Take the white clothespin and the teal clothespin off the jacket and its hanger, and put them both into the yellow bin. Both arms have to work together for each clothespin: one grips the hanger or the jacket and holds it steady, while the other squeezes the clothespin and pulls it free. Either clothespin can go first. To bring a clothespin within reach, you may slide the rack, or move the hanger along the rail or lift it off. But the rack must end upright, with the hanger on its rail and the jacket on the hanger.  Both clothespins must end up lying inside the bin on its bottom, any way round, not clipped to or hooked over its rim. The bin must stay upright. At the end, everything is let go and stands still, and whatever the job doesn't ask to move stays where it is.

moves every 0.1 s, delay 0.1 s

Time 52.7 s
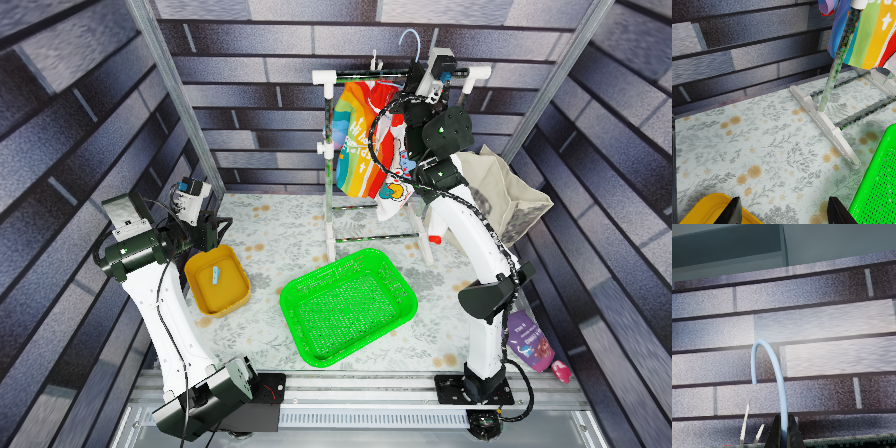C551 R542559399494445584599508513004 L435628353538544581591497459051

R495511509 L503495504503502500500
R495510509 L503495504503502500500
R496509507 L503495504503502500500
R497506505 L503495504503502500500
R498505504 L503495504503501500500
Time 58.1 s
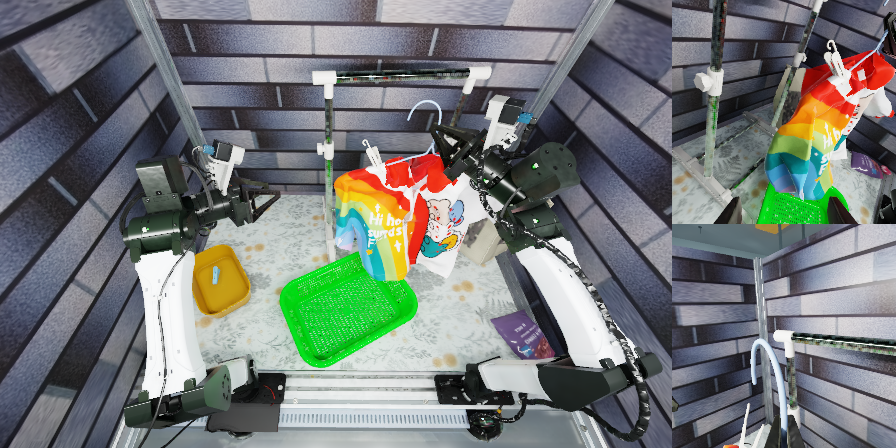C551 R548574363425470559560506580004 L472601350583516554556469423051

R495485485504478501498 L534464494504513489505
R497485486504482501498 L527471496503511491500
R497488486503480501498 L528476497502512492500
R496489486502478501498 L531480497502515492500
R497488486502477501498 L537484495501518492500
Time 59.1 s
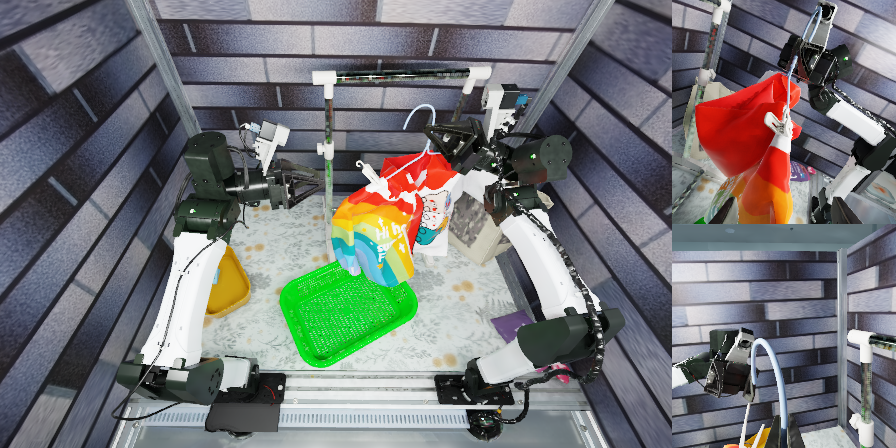C551 R544572359406471518517505598004 L496592347598501519517460410056

R503493496500495502498 L514490497503507497500
R504495500499497502498 L511491498502505497500
R504496502498498502498 L509493499502504498500
R504495503 L508492498502503498500
R504494503498499502498 L509493499502504498500
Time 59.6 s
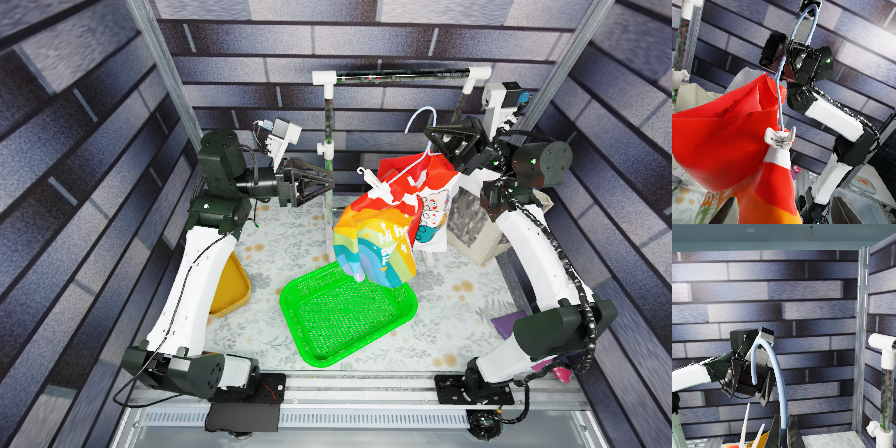C551 R543571356405471509508503600004 L501591346600498508507460409056

R505494504 L510493499502504498500
R505495505498500502498 L507493500502502498500
R505496506497501502498 L504493500502500498500
R505495507497502502498 L501492500503499498500
R505495507497503502498 L501494500502499498500
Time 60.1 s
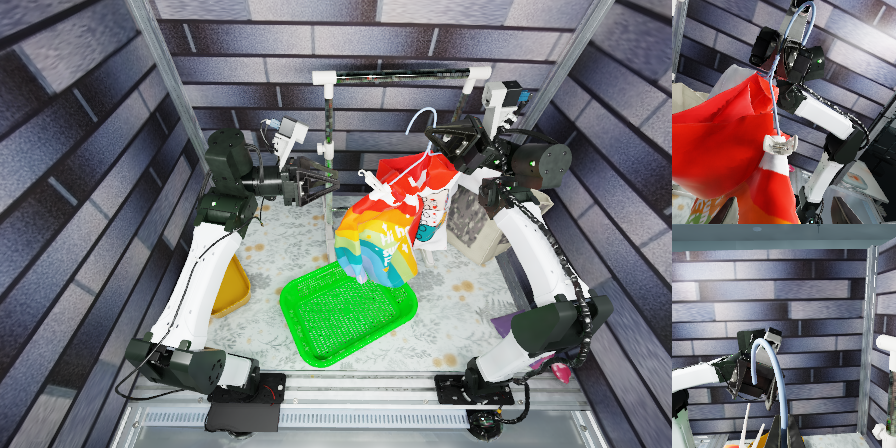C551 R543571356404471506506502600004 L503591346600497504502460409056

R505495507497503503498 L501494500
R505496508497503503498 L501494500
R505496508497503503498 L501493500502498499500
R505496508496503503498 L501494500502498499500
R505497509496503503498 L501494500502498499500
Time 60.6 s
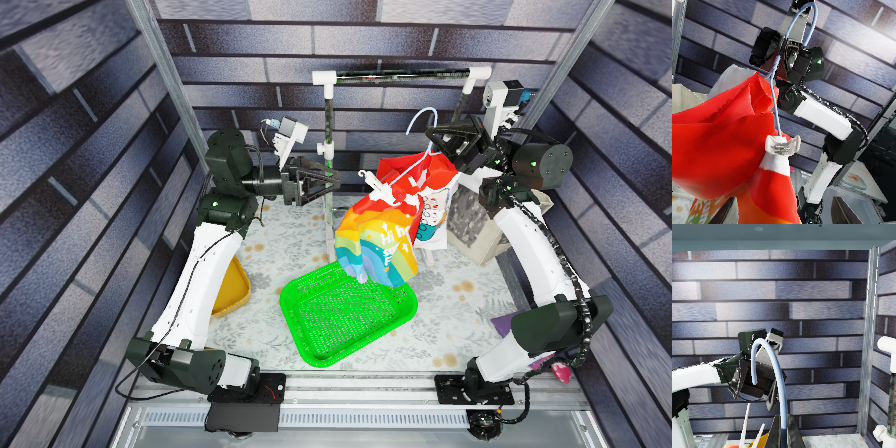C551 R543571355404471506505501600004 L503591346600496503502460409056

R505497509496503502498 L501494500
R505497509496503502498 L501494500
R505497509496503503498 L501494500
R505497509496503503498 L501494500
R505496509496503503498 L500494500
R505497509496503503498 L499495500
R505497510496503503498 L499495500
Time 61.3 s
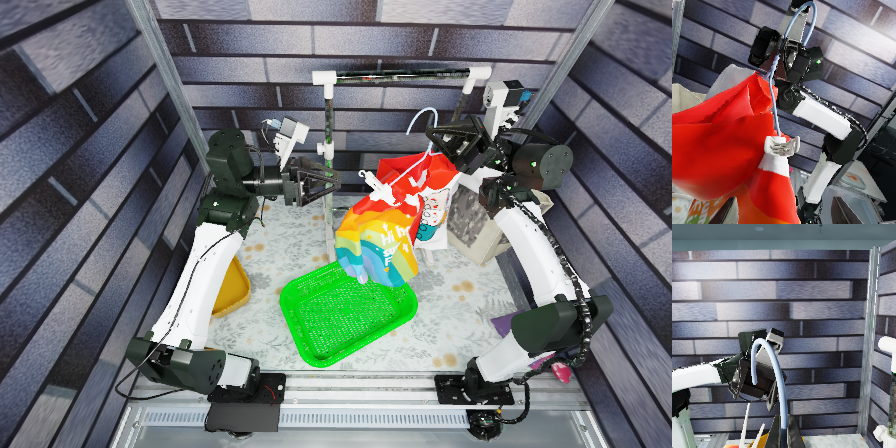C551 R543570355404471505505501600004 L504591346600496503501460409056

R505497510496503503498 L499495500
R505497510496503503498 L499495500
R505497510496503502498 L499495500
R505497510496503502498 L499495500
R504497510496503502498 L499496499
R504497510496504503498 L499496499
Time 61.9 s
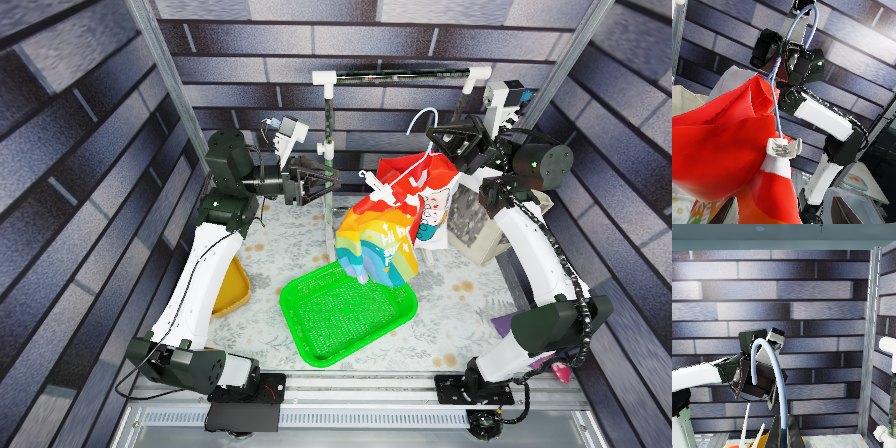C551 R543570355404471505505501600004 L504590346600496504502460408056

R504497510496504503498 L499496498
R504497510495503503498 L499496498
R505497510495503503498 L499496498
R505497510495503503498 L500496498
R504497510496504503498 L500497498
R504497510496504503498 L499497498
R504497510496504503498 L499496498
R505497510496503503498 L499497498
R505497510496503503498 L499497498
R504497510496503503498 L499497498
R504497510496504503498 L500497498
R504497510496504503498 L499497498
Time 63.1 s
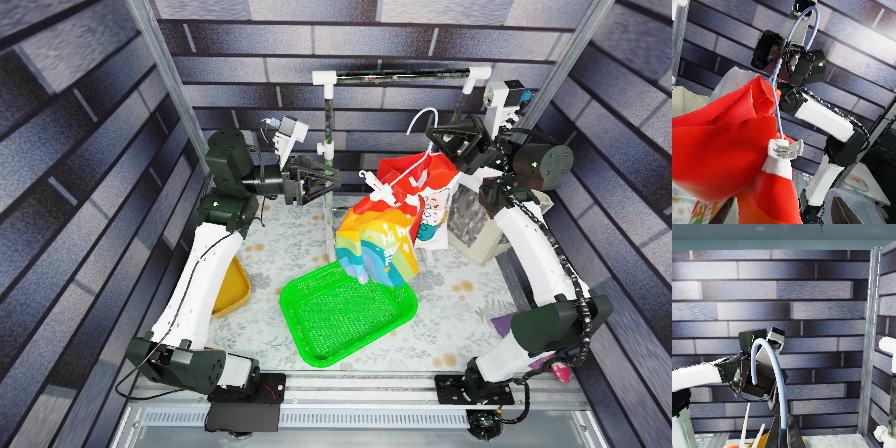C551 R543570355404472505505501600004 L504590346600496504502460408056

R505497510495504503498 L499497498
R505497510496503503498 L499497498
R505497510496503503498 L500497498
R504497510496503503498 L499497498
R504497510496504503498 L499497498
R504497510496504503498 L499497498
R504497510495503503498 L500497498
R504497510495503503498 L500497498
R505497510495504503498 L499497498
R505497510496504503498 L499497498
R504497510496504503498 L500498498
R504497510496503503498 L500498498
R505497510496503503498 L500498498
R504497510495503503498 L500498498
R504497510496504503498 L500498498
R505497510496504503498 L500498499
R504497510495503503498 L500498499
R504497510495503503498
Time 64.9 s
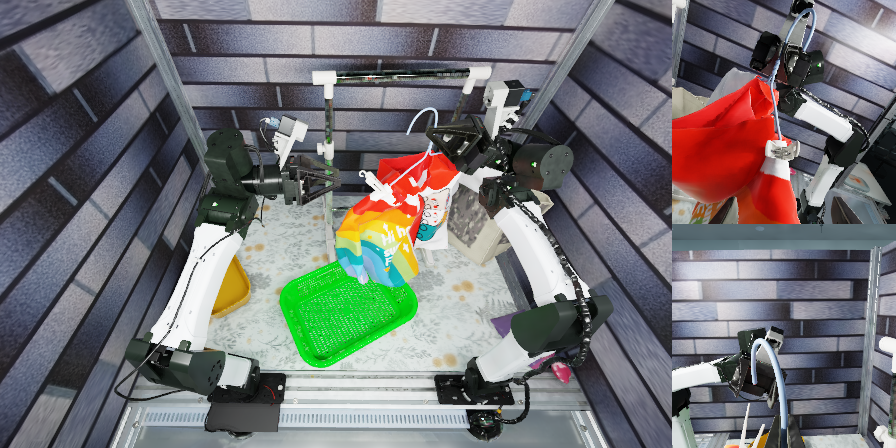C551 R543570355404471505505501600004 L504590346600496504502461408056

R505497510495504503498
R505497510496504503498
R504497510496504503498
R504497510495503503498 L508502501501502500500
R505497510496503503498 L516504502502504500500
R505497510496503503498 L525506503503505500500
R504497510496504503498 L527508508503504500500
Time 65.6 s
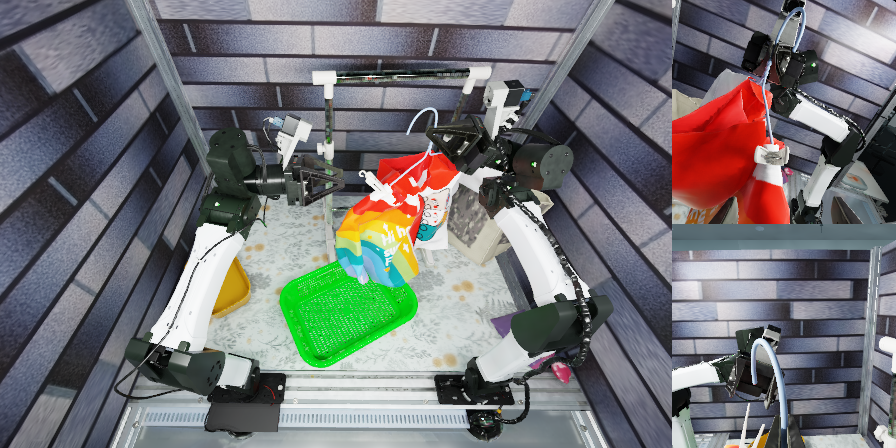C551 R543570355404471505505501600004 L508588344600495500498463407056

R504497510496504503498 L525510512503503501500
R504497510495504503498 L518509512503501501500
R504497510495503503498 L515507510
R504497510496503503498 L514507507
R505497510496504503498 L514508507
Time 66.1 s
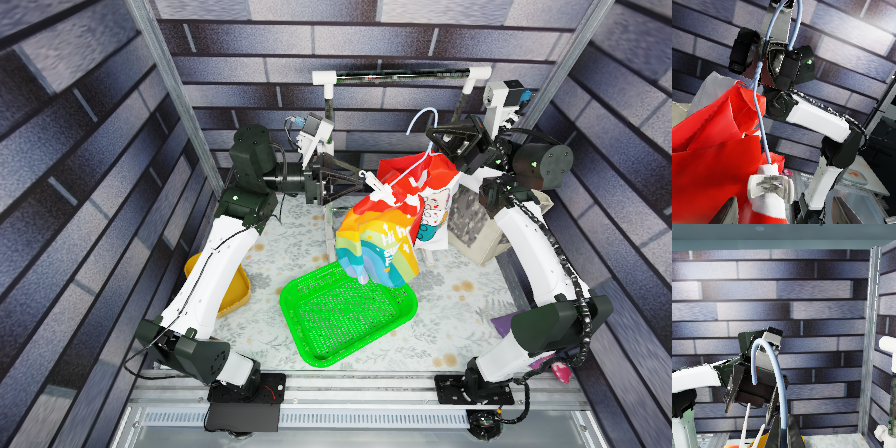C551 R543570355404472505505501600004 L515589345600495496495467406056

R505497510496504503498 L513509508
R504497510496503503498 L512510510
R504497509496503503498 L513511509497500502500
R503497509496503503498 L514511508497500502500
R503497509496503503498 L510511508497500502500
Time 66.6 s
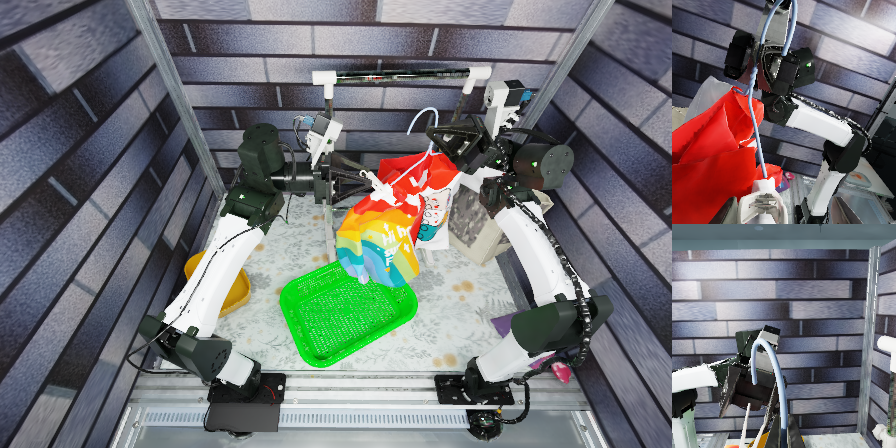C551 R543571355404472505505501600004 L519589345600495496495467406056

R503497509496503503498 L507510508
R503497509496503503498 L504510508
R503497509496503503498 L504510508
R503497509496503503498 L504510508
R503497509496503503498 L504510508
R504497509496503503498 L504510508
R503497509496503503498 L504510508
